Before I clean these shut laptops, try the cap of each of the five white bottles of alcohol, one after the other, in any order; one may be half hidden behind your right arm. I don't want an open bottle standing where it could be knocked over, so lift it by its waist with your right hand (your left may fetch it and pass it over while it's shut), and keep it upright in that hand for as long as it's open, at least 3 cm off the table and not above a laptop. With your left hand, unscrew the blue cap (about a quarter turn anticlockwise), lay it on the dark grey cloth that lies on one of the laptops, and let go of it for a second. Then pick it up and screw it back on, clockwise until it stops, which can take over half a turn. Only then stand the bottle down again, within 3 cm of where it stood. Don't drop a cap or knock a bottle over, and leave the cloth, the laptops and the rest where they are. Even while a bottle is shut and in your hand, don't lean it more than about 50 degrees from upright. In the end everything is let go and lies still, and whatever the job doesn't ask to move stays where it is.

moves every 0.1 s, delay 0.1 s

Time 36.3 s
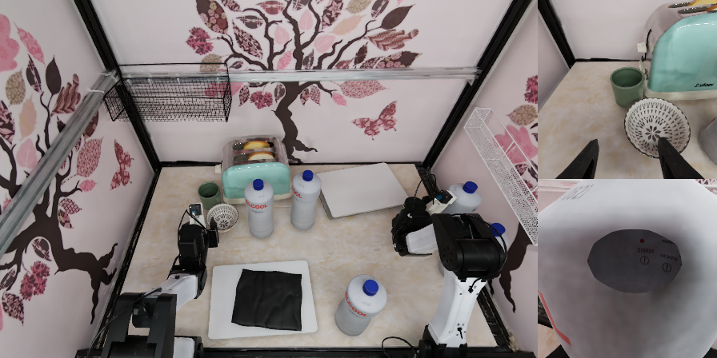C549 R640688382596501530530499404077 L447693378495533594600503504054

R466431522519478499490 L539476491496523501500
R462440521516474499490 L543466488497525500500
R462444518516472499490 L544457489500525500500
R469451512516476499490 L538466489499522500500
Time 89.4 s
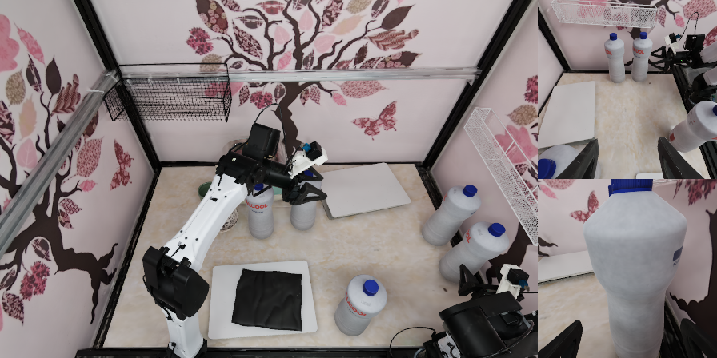C549 R640694336507512599600505492094 L531640363591542503504499400054

R508500515500504496500
R507499515501504496500
R507497516501504496500
R507496515502504496500
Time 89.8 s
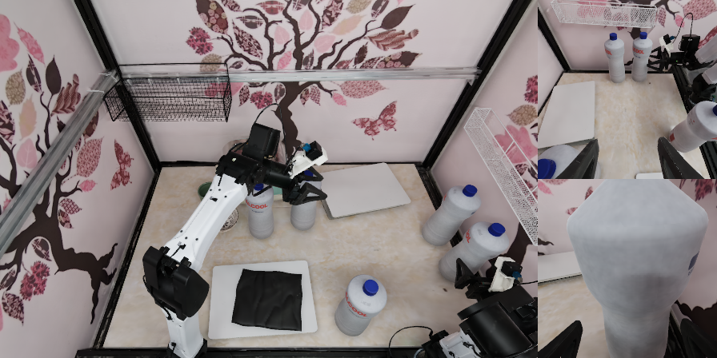C549 R641696341508513599599505491094 L531640363591542503504499400054

R507495514502504496500
R508494510502504496500
R508493508502504496500
R508492508502503496500
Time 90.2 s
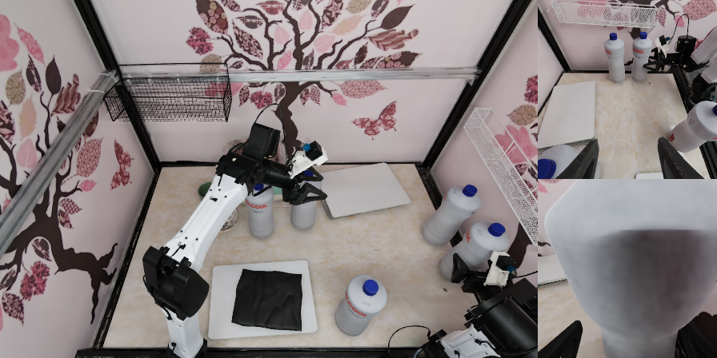C549 R641696345509512599599505490094 L531640363591542503504499400054

R507494509502503496500
R507494510502502496500
R507494510502503496500
R508492509502502496500
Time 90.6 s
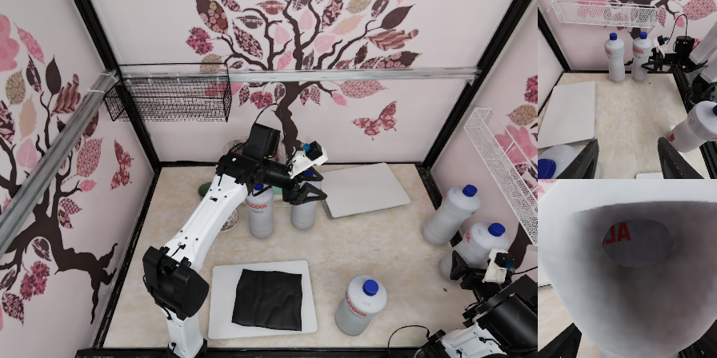C549 R641697347510512599599505489094 L531640363591542503504499400054

R507492506502502496500
R506493504502502496500
R505495503502502497500
R504495502501501497500
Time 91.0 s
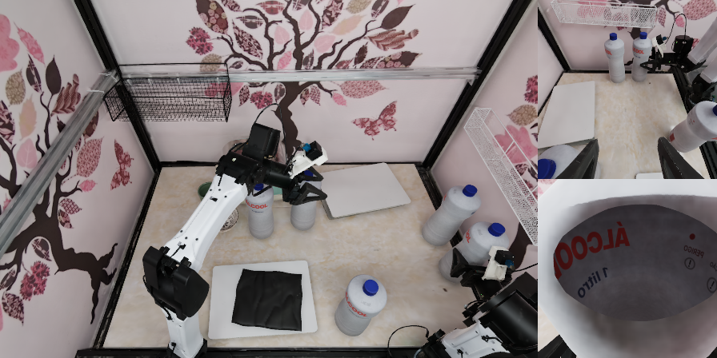C549 R642696348510511599599504489094 L531640363591542503504499400054

R504495502501501498500
R503496502
R502496501
R501498501
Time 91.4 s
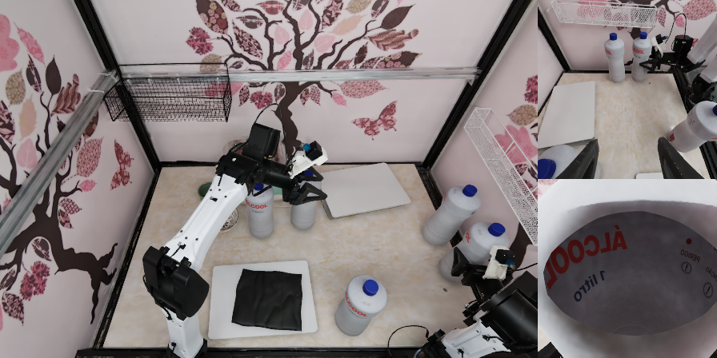C549 R642695348511511599599503488094 L531640363591542503504499400054

R500498500
hold
hold
hold
hold
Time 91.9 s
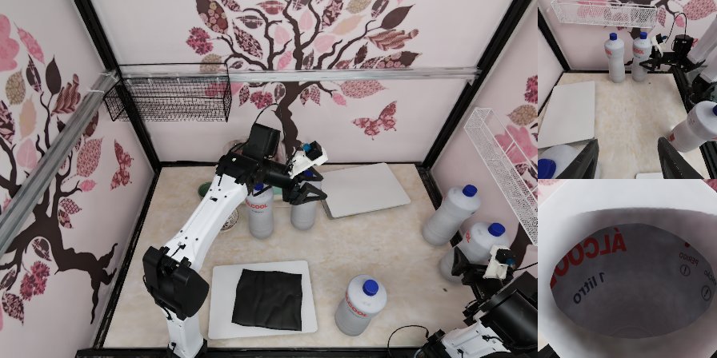C549 R643695349512510599599502488094 L531640363591542503504499400054

hold
hold
R500500500500500500460
R500500500500500500460
R500500500500500500460
